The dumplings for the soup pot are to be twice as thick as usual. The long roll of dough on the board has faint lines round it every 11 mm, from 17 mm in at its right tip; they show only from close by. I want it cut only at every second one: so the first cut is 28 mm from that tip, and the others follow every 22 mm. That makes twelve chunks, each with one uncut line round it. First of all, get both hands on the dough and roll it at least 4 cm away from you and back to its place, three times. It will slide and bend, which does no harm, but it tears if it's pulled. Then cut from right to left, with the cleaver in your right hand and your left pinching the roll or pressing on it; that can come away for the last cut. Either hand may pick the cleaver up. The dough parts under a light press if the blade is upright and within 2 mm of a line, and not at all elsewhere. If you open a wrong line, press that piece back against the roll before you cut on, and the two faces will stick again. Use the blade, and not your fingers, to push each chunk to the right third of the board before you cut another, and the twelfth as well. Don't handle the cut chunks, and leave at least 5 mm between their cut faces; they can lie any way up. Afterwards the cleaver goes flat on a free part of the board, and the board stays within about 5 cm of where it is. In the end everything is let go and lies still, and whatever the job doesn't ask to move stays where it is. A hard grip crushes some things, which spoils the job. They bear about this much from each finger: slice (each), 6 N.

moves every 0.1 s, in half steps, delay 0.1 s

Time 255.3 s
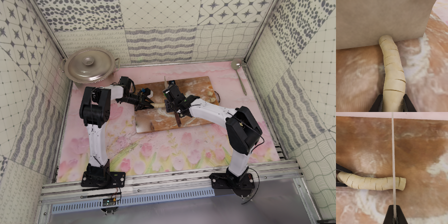C559 R511709389481577560596501529003 L485725395588547499502494400023

R560488523504470499498
R571488533507480495498
R576488539511488493498
R591488545511492495498
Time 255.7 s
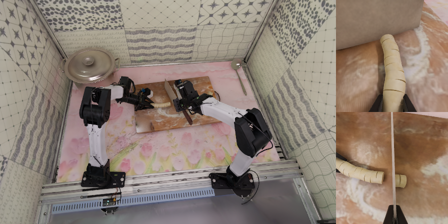C559 R519708391469579553589505544003 L485725395588547499502494400023

R583488542513500492498
R593488548513510490498
R595486548513514490498
R604486553513516490498
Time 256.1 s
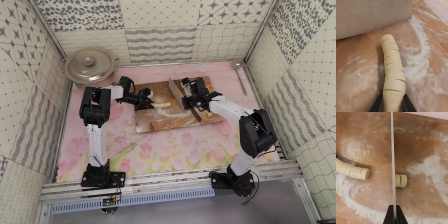C559 R528709394466579551588508547003 L485725395588547499502494400023

R595486550516516488498
R589486547516526488498
R581486542516532488498
R581486542516536486498
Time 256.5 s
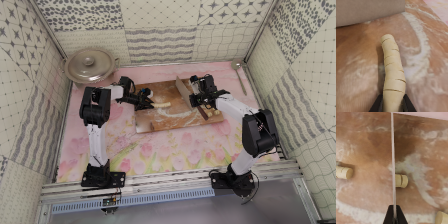C559 R537709397467579552589509544003 L485725395588547499502494400023

R589486543516542486498
R591486543516544484498
R590486541514544484498
R590486541514542482498
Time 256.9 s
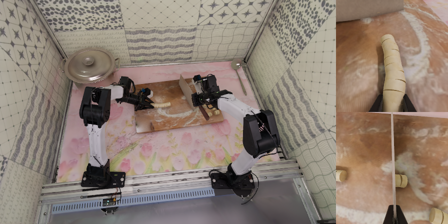C559 R540709398469579553592510538003 L485725395588547499502494400023

R590486541517540480498
R592484541517536480498
R592484541517534480498
R594484542517534480498
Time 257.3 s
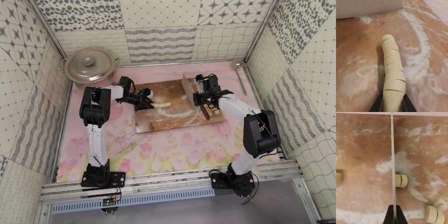C559 R543709398471579554593511534003 L485725395588547499502494400023

R590486539517532480498
R584484538517530478498
R578484536517528478498
R574484535517528478498
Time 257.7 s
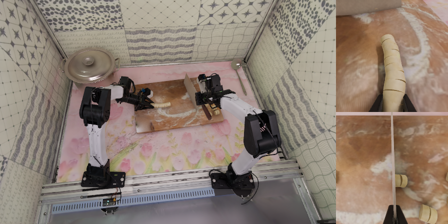C559 R545709399472579555594511532003 L485725395588547499502494400023

R570484535517528478498
R568484535517526478498
R568484535517526480498
R565488530515524480498
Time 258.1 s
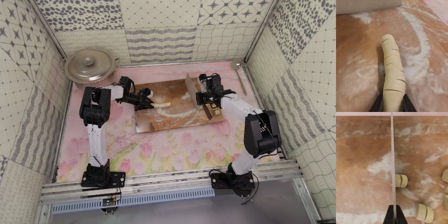C559 R547709400474579555595510530003 L485725395588547499502494400023

R557488527515522480498
R551488526513522479498
R545488524512518481498
R534488520512514485498
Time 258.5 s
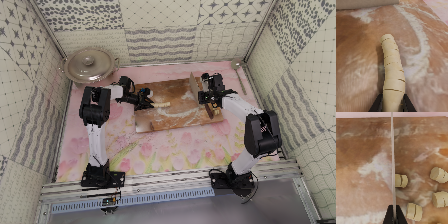C559 R551709401481579558597506525003 L485725395588547499502494400023

R520490517509510489498
R506490513509504493498
R499490512506500497498
R491490509506498501498
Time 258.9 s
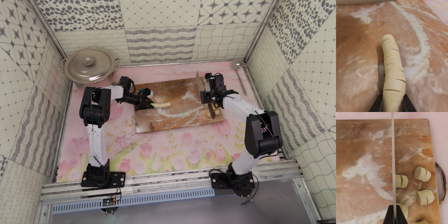C559 R555709402489579561598499519003 L485725395588547499502494400023

R487490508506496503498
R485490508503496504498
R483490506503496504498
R483490506503496506498
